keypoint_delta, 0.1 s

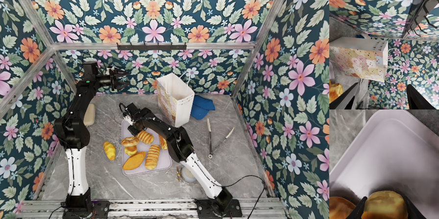R -179 869 543, -30 93 21, 65 3 76, 52. L -208 587 701, 92 18 35, 16 -98 6, 70. Camera 893, 0 77 63, 100 0 0

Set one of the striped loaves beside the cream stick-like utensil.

R524434484489492527486491512 L500500500499504500501496500
